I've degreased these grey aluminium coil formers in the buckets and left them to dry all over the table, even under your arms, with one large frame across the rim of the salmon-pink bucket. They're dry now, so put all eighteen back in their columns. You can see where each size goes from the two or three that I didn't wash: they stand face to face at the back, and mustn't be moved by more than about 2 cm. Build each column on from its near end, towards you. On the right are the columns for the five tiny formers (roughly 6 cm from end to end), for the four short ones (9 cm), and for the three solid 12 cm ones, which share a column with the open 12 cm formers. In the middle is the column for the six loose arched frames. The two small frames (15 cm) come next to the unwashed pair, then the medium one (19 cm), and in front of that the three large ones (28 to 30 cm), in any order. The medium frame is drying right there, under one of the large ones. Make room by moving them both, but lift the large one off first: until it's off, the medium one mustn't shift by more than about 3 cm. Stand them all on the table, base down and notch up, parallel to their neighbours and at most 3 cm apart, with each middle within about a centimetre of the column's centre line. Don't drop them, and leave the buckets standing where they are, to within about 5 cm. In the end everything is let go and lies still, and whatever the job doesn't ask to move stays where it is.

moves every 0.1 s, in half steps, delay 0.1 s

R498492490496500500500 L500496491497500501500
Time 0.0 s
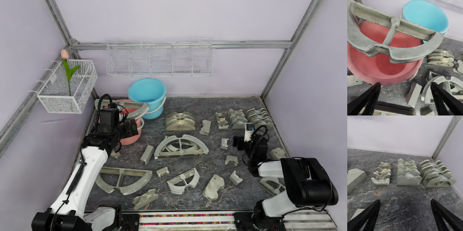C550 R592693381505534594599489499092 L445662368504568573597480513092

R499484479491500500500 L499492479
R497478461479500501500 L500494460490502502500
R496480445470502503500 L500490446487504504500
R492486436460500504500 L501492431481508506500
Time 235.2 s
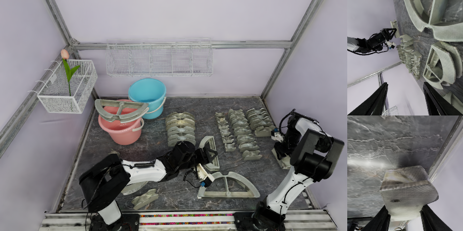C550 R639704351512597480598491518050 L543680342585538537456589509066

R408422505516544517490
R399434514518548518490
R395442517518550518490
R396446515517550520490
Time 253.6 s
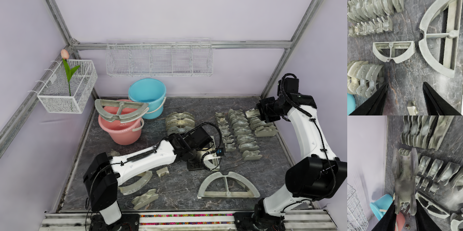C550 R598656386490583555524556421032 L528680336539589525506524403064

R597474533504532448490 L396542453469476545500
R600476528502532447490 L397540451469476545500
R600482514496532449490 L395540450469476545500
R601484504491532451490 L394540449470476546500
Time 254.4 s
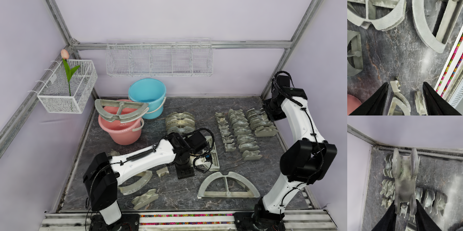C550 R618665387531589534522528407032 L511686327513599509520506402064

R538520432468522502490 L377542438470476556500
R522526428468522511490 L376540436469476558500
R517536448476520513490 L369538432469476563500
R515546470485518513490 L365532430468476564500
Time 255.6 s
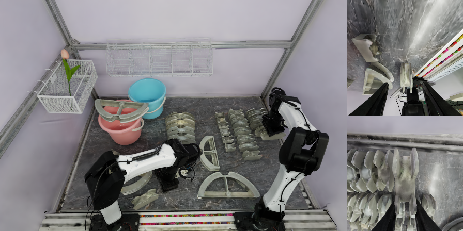C550 R623690378523597506509504400032 L486695312475596486543498410064

R511520492496506494490 L420496460481494542500
R510514494496506494490 L423496462480496539500
R511512492496506494490 L425496462480496539500
R510514489496506496490 L425496462480496539500
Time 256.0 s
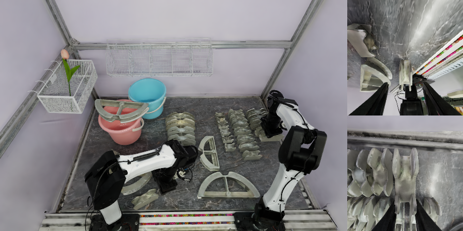C550 R623694378523597505508503400032 L483696311472595484545498411064

R509514487494506495490 L425496462480496539500
R509512487494506495490 L427494463481498538500
R509506487496506496490 L429492467482498536500
R511500487496506494490 L433490469483498534500
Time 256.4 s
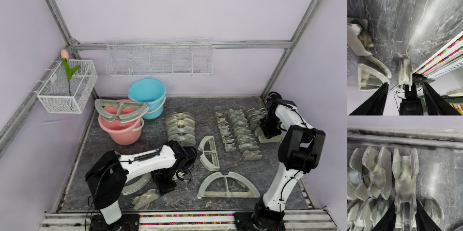C550 R623697378522597504508502400032 L482697310469593482546498411064

R510496489496506494490 L433490469483498534500
R510496489496506494490 L436490468483498534500
R511496487496506494490 L436490468483498534500
R512496490498506495490 L441488470485500530500
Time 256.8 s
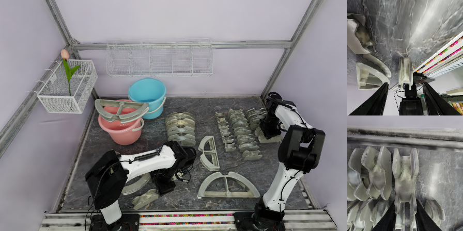C550 R623697378522597504508502400032 L480697309467592481547498412064

R510496489496504494490 L452484476487500525500
R507496490496502494490 L464482482491500518500
R506496492 L476484486493500514500
R504496493 L483490489496500509500
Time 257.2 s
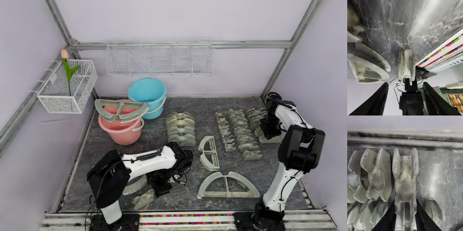C550 R624697378524597503506501400032 L475696307459588477547499412064

R502496496 L492494494496500504500
L497496496
hold
hold
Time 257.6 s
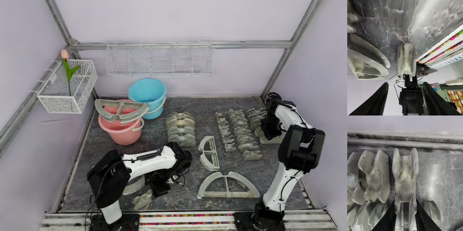C550 R624697377525597502506500400032 L473695306455586476547499412064

hold
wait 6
R500504509504500500490 L503516499504500496500
R499510515506500501490 L502532496508500493500
R498516517506500501490 L496544494508500493500
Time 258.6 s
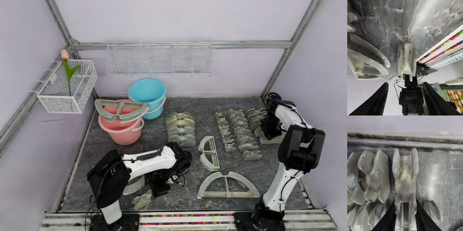C550 R624697377525597502506500400032 L472696306455586475547499412064

R499522515 L496542496506500492500
R498526513 L500536500508500488500
R497526510 L502530501508500488500
R497526510 L504520502507502490500
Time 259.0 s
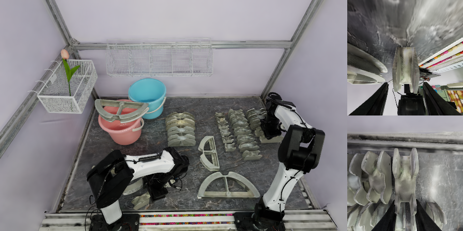C550 R624698378526597504506502400032 L470702304455586475547499412064

R497526505 L502514501506500492500
R497528505 L500512500504500496500
R496528503 L496512496
R496528503 L493510496503500499500
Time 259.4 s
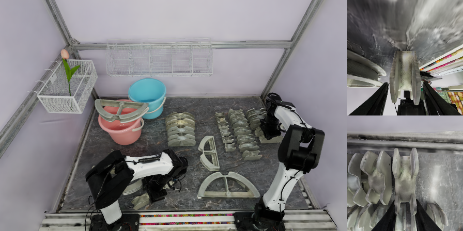C550 R624698379526596504506502400032 L469705303456586475547499412064

R498528504496500503490 L491510496
R498524504 L496506498504500497482
R498522504 L500504500504500497482
R497518505 L504502502504500496489
